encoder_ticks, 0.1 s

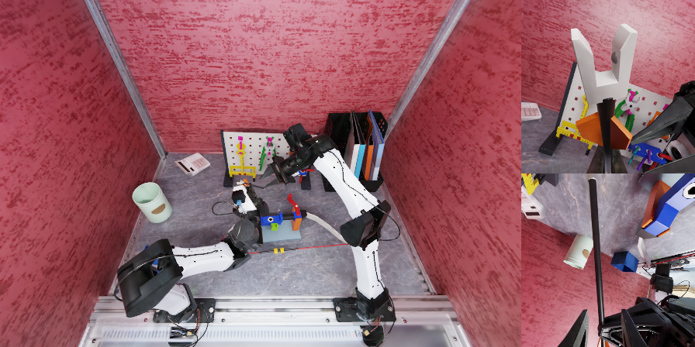R joints 30 125 140 -81 -43 97, 349 33 274, -9 73 -67, -85 -41 -33, 29. L joints -56 85 37 65 -60 -6, 316 88 286, 98 8 16, 2 -93 36, 7. Camera -111 64 879, 63 -2 -77, -1 -100 2
2392,3469,3641,1126,1558,3147,29,1406,3012,2468,2788,1364,1975,7

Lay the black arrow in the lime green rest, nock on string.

2392,3469,3641,1126,1558,3147,30,1401,3020,2460,2783,1366,1981,0
